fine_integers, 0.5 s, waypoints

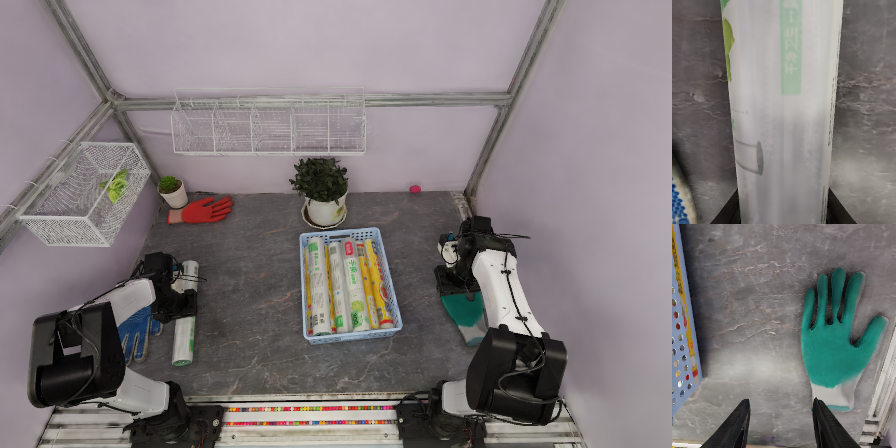R 277 -354 141, 20 3 -98, 10 -99 -1, 46. L 274 362 23, 22 4 -97, 20 -98 1, 47. Camera -114 -61 879, 63 -1 -77, -1 -100 0
27671,-35378,14114,-31057,-1608,-3125,4603,27369,36153,2270,-30903,-3150,-3488,4695

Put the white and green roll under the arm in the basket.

27670,-35368,14101,-31055,-1616,-3115,4575,28814,29605,12493,-31052,-1766,-3648,309
